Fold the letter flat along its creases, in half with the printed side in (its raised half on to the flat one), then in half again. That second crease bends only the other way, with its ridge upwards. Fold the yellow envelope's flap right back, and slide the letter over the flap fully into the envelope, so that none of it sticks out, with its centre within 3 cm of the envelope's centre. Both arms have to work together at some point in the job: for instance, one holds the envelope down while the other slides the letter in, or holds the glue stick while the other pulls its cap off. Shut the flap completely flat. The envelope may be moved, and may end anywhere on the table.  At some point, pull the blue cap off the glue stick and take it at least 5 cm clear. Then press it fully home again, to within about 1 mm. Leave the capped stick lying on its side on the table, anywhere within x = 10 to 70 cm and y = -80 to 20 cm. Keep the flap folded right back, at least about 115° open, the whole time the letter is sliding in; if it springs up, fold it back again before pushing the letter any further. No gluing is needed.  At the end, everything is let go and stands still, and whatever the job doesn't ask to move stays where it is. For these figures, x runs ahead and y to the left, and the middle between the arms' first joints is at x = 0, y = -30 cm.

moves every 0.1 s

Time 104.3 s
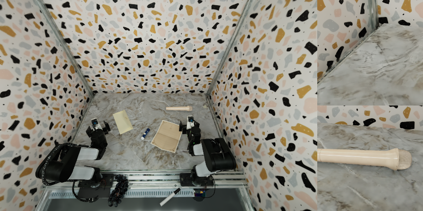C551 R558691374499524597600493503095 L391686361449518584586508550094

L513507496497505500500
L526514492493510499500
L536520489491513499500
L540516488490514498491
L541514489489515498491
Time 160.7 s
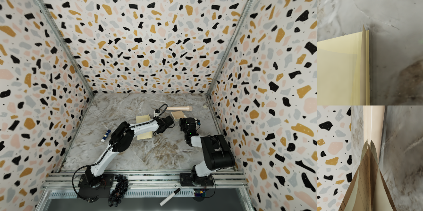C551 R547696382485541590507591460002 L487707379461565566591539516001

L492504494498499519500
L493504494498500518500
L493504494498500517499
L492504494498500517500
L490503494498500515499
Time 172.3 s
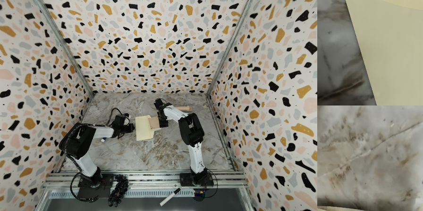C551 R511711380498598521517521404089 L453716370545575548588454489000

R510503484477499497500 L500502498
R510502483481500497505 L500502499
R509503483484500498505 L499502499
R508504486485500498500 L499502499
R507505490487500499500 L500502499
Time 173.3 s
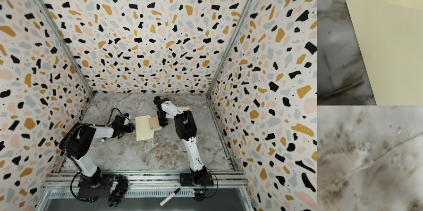C551 R511714382501600505517505402093 L453716370545575548588454489000

R507497487492501500500 L500502499
R507496487492501500500 L499502499
R507496489493500500500 L499502499
R505498491495500500500 L500502499
R503500492496500500500 L500502499
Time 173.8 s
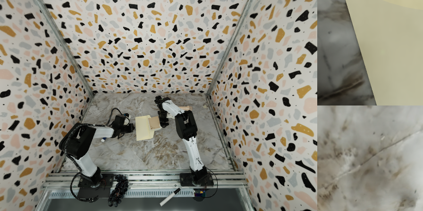C551 R513713380501600500516500401093 L453716370545575548588454489000

R501500495 L500502499
R500500497 L499502499
L499502499
L500502499
L500502498
L500502499
R499503505 L499502499
R499505508 L499502499
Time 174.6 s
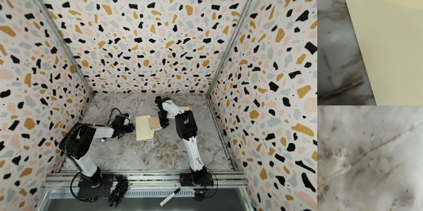C551 R513713379501600498517498401094 L453716370545575548588454489000

R498507510 L500502499
R499507509 L500502499
R501508505 L500502499
R502509503 L499502499
R502510502 L500502499
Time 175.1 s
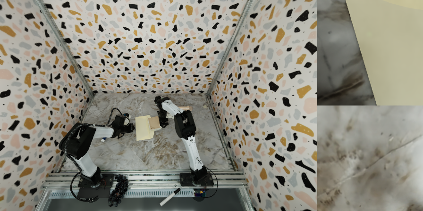C551 R513715381500600498517498401094 L453716370545575548588454489000

R501510501 L500502499
R501510501 L500502499
R502509500 L499502499
R502509499 L499502499
R502509499 L500502498
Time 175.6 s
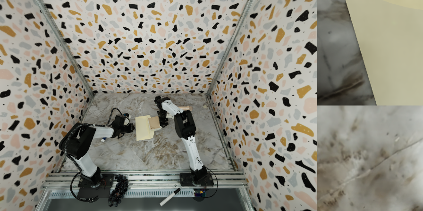C551 R512716382500600499517499401094 L453716370545575548588454489000

R502508499 L500502499
R502507499 L499502499
R502504500 L499502499
R501502500 L499502499
L500502499
L500502499
R501502500 L500502499
R501502500 L500502499
R501502500 L499502499
R501502500 L499502499
R501502500 L500502499
R501502499 L500502498
R501502499 L500502499
R501503499 L499502499
R501505499 L499502499
R502505499 L500502498
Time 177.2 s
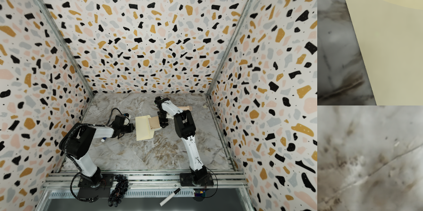C551 R512717381500600498517498401094 L453716370545575548588454489000

R502505499 L500502499
R502505498 L500502499
R502505498 L499502499
R502505498 L499502499
R502505498 L500502499
R502505498 L500502499
R502505498 L500502499
R502505498 L499502499
R502505498 L499502499
R502504498 L500502499
R502505498 L500502499
R502505498 L500502499
R498501497 L502501499
R493497495 L504501500
R484497493 L506500500
R475497492 L508499501
R468497490 L507499501
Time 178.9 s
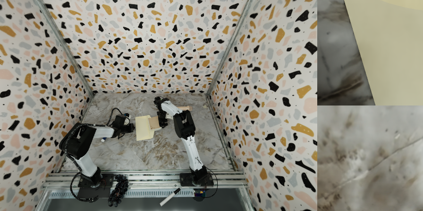C551 R510717381500600499516499401094 L454716370544575548589455489000

R465497487 L506499501
R471497488 L505500500
R476497489 L505500500
R480498491 L505500500
R481498491 L505499500
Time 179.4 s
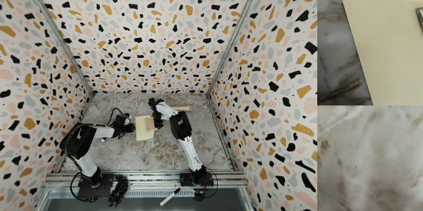C551 R502717379501600500516500401094 L454716371544576548589455489000

R481498491 L505500500
R481498491 L505500500
R482498491 L505500500
R482498491 L505499500
R482498491 L505499500
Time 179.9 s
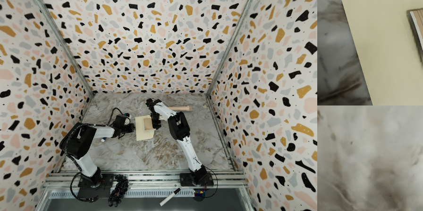C551 R499717378501600500516500401094 L454716371544576548589455489000

R484498492 L505500500
R487498492 L505499500
R489498493 L505499500
R490498493 L504499500
R490498493 L504500500
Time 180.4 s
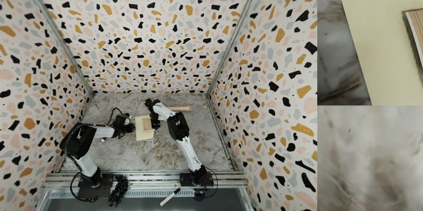C551 R497717378501600500516500401094 L454716371544576548589455489000

R491498493 L505499500
R492498494 L505500500
R495498495 L505499500
R497498497 L505500500
R497499498 L505499500
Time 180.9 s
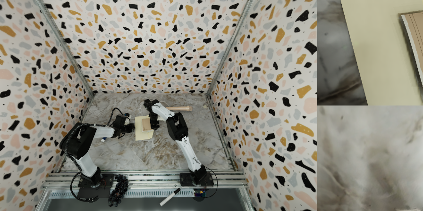C551 R496717377502600499516498401094 L454716371544576548589455489000

R497499499 L504499500
R498499499 L504499500
R498499500 L505500500
R498499500 L504500500
R498499501 L505499500
R498499501 L505499500
R498499501 L505499500
R498499501 L505499500
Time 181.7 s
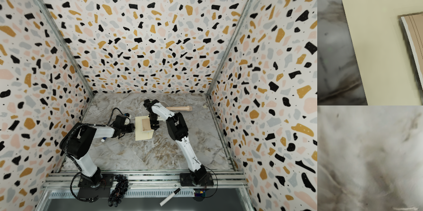C551 R496717376502600498516498401094 L454716371544576548589455489000

R498499501 L505500500
R498499501 L505499500
R505493505504498499500 L504499500
R512487509508496498500 L505499500
R509481505514493496500 L505499500
R506475501520491494500 L505500500
R505475502518472492460 L505499500
R503476508514453492460 L504499500
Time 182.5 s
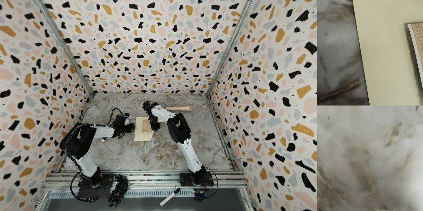C551 R497716373506600506531504405066 L454716371544576548589455489000

R501479512509439492460 L504499500
R508483514507432489460 L505499500
R512483512505429487460 L505500500
R513482511505427486473 L504500500
R514482510504426485490 L503500500
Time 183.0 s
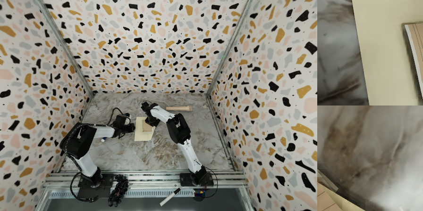C551 R494715375504599510590501457000 L454716371544576548589455490000

R514482510504426485500 L503500500
R514484510505446488500 L503500500
R513486510506466491500 L503500500
R514486510506483494500 L503500500
R513486510506491495500 L502500500
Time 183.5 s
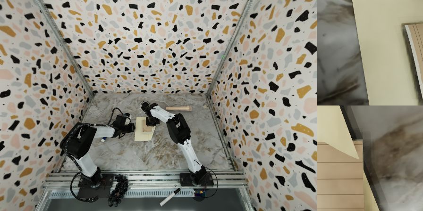C551 R495715376504599510600495508000 L454716371544576548589455490000

R513486509506495496500 L502500500
R513486509506497496500 L502500500
R513486509506499497500 L502500499
R513486509506499497500 L502500499
R511486509506500498500 L502500500
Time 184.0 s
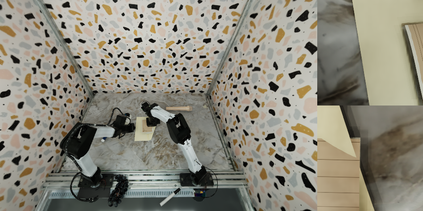C551 R496715376506599512599493512000 L454716371544576548589455490000

R507486508506500499500 L502500500
R505491507504501500500 L502500499
R504497504 L502499500
R502502502 L502500500
R501504500 L502500499
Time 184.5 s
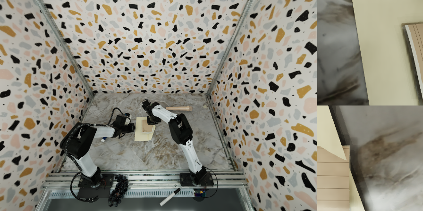C551 R497711378506598517599492512000 L454716371544576548589455490000

R499504499 L502500500
R499504499 L502500500
R499504499 L502500500
R499503499 L502500500
R499503499 L502500499
R499503499 L502500500
R499503499 L502500500
R499503499 L502500500
R497507496499503500500 L502500500
R496510494499505500500 L502500500
R495513493499507500500 L502500500
R496514493499507499500 L502500500
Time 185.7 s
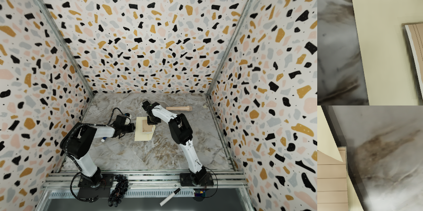C551 R497712378507598516599492506000 L454716371544576548589455490000

R496515493499504499500 L502500500
R496516493 L502500500
R498517494 L502500500
R499516496 L502500500
R498513497 L502500500
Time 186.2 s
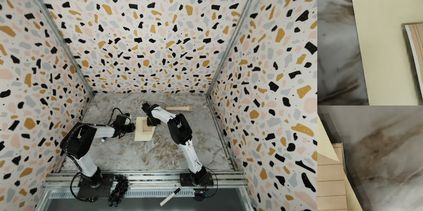C551 R497715376507599516600492504000 L454716371544576548589455490000

R498510497 L502500500
R498508497 L502500499
R498508497 L502500500
R499508496 L502500500
R499508496 L502500500
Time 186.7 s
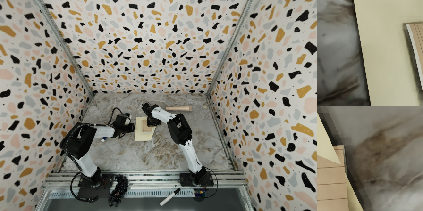C551 R497716376507598516600493504000 L454716371544576548589455490000

R499507496 L502500500
R499505498 L502500500
R500504498 L502500500
R500504498
R500503498 L502499500
R500503499 L502500500
R500503498 L502500499
R500503498 L502500500
R500503499 L502500500
R500503499 L502500499
R500503499 L502500500
R500503499 L502500499
R493504498 L502500500
R487506497
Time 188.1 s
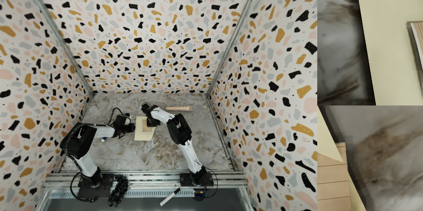C551 R497716376509598517599490504000 L454716371544576548589455490000

R480505497 L502500500
R475505497 L502500500
R469505497499500504500 L502500500
R462505496499500506500 L502500500
R456505496500499508500 L502500500
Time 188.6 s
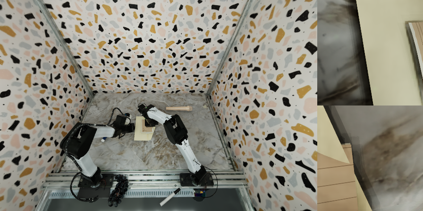C551 R495716376518597517598482503000 L454716371544576548589455490000

R453505496499499509500 L502500500
R455504496499499511500 L502500499
R458503497498499511500 L502500499
R500500500500500500500 L502500500
R500500500 L502500500
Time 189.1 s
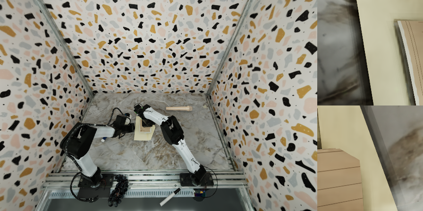C551 R491716376520596518598479503000 L454716371544576548589455490000

L502500500
L502500500
L502500499
R500502497498499508500 L502500500
R500502496497499515500 L502500500
R496502496497499514500 L502500500
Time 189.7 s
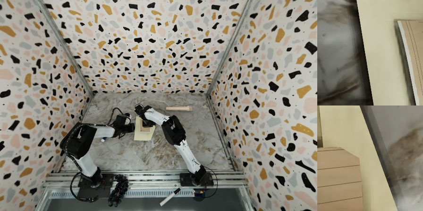C551 R491716376515597521599484503000 L454716371544576548589455490000

R488502495495499512500 L502500500
R484501494495499507500 L502500500
R482501494496499505500 L502500500
R478501495496499505500 L502500500
R475501495496499506500 L502500500
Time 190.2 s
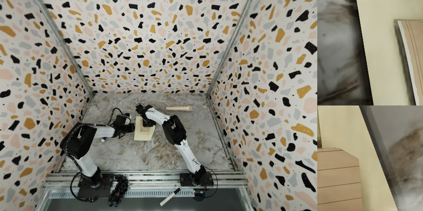C551 R491716376514597518599485503000 L454716371544576548589455490000

R474501495497499507500 L502500500
R472502495498499508500 L502500500
R470503495499498508500 L502500500
R469503495499498509500 L502500500
R468503495499498509500 L502500500
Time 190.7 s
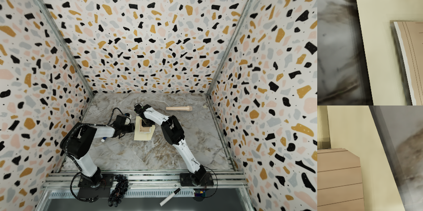C551 R489716376516597517599483502000 L454716371544576548589455490000

R467503496499498509500 L502500500
R469503496499498510500 L502500500
R471504496499498510500 L502500499
R474504496499499510500 L502500500
R474504496499499510500 L502500499
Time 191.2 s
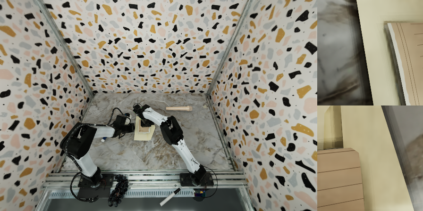C551 R488716376517597517598483502000 L454716371544576548589455490000

R474504496499498510500 L502500500
R474504496499498510500 L502500500
R474504496499498510500 L502500499
R474504496499498510500 L502500500
R474504496498498510500 L502500500
R474504496498498510500 L502500500
R474503496499498510500 L502500499
R474504496499498510500 L502500500
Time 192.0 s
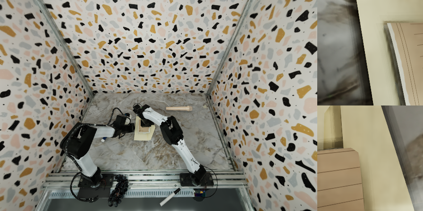C551 R488716376517597517598482502000 L454716371544576548589455490000

R474504496499498510500 L502500499
R500500500500500500500 L502500500
L502500500
L502500499
R498500499 L502500500
R498500498499500502500 L502500499
R497499497498499503500 L502500500
R494499496498499503500 L502500500
R492499496 L502500500
R492499496 L502500500
R489499496 L502500500
R486499497 L502500499
R483499497 L502500500
R483499497499500504500 L502500500
R484499497500500505500 L502500499
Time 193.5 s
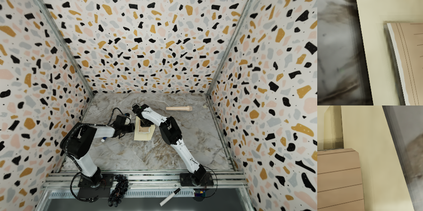C551 R488716376520597516598479502000 L454716371544576548589455490000

R483499497500499506500 L502500499
R483499497500499506500
R484499497500499506500
R484499497500499506500 L502500500
R484499498500499506500 L502500499
R484499498500499506500 L502500499
R484499498500499506500 L502500500
R484499498500499506500 L502500500
R484499498500499506500 L502500499
R484499498500499506500 L502500499
R484499498500499506500 L502500499
R484499498500499506500 L502500499
R484498497500499506500 L502500499
R483497497500499506500 L502500500
R482495497500499506500 L502500500
R481495498499498506500 L502500499
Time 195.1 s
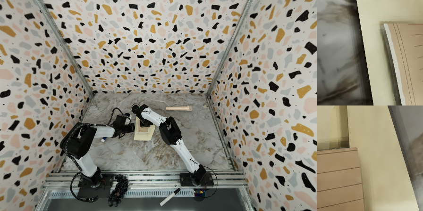C551 R486716375519597516598480502000 L454716371544576548589455490000

R483495498499499505500 L502500499
R487495499500499505500 L502500500
R491495499500500504500 L502500500
R491495500500500504500 L502500499
R491495500500500505500 L502500500
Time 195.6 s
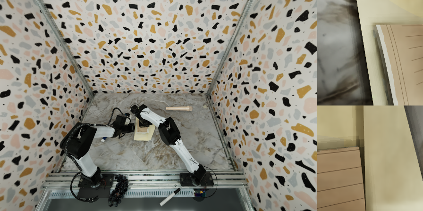C551 R485716375519597516598480502000 L454716371544576548589455490000

R491494500500500505500
R491495500500499504500 L502500500
R491495500500499504500 L502500500
R493495500501500504500 L502500500
R497495501
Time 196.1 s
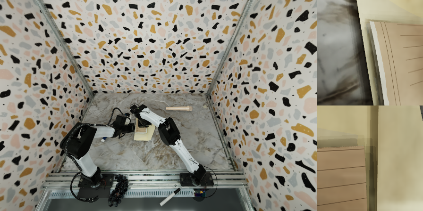C551 R483716375516598515599483503000 L454716371544576548589455490000

R499495502 L502500499
R499495502
R500495502 L502500500
R500496502 L502500500
R500496502 L502500499
R500496502 L502500500
R500496502 L502500500
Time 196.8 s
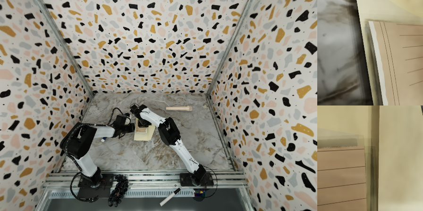C551 R483716375516598515599484503000 L454716371544576548589455490000

R500496502 L502500499
R500496502 L502500499
R500496501 L502500499
R500497501 L502500500
R500497501 L502500500
R500497501
R500497501 L502500499
R500497501 L502500500
R501497501 L502500500
R501497501 L502500500
R501497501 L502499500
R501497501 L502500499
R497487502500498508514 L500500499
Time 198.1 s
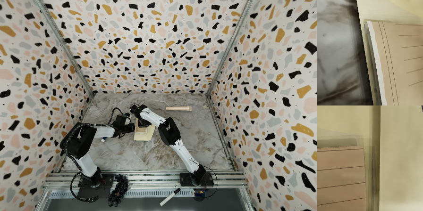C551 R482716375515598516599485502001 L454716371544576548589455490000

R494477503499497516506 L498499499
R497474502498497524510 L496499499
R500475504498496528505 L494499499
R513483503497496527518 L495499499
R518491507497496527513 L496499498
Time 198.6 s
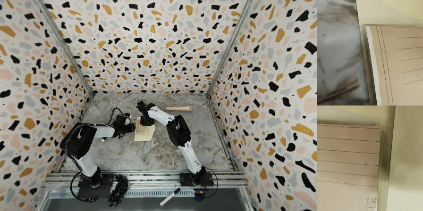C551 R482708372485598512599515504021 L454716371544576548589455490000

R517494506497495527519 L496499498
R513493504497494527513 L496499498
R510490503498493528519 L496499498
R510488502498493529513 L496499498
R512488501498493529520 L496499498
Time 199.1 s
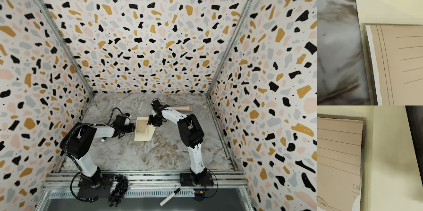C551 R489707372453588506588547504051 L454716371545576548588455489000

R513489501498494530513 L497499498
R514495502498494527515 L497499499
R513499503499494524509 L498499499
R508500503500494517506 L498499499
R504504501501495511500
